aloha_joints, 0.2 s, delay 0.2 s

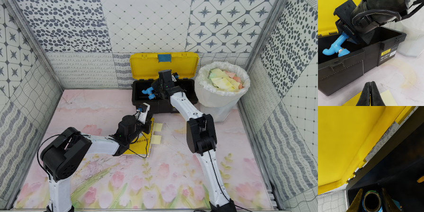R joints 20 144 131 -20 -2 66, 643 -51 137, 77 33 -55, -32 -55 -77, 26. L joints -39 114 57 46 -5 0, 442 -24 130, 82 -53 -21, -54 -84 2, 0. Camera -111 -64 884, 63 0 -78, 0 -100 0
[-0.680, 1.995, 0.994, 0.810, -0.093, -0.006, 0.00, 0.352, 2.510, 2.284, -0.355, -0.037, 1.145, 0.29]

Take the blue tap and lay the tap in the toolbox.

[-0.680, 1.995, 0.994, 0.808, -0.093, -0.005, 0.00, 0.384, 2.600, 2.397, -0.336, 0.040, 1.181, 0.05]
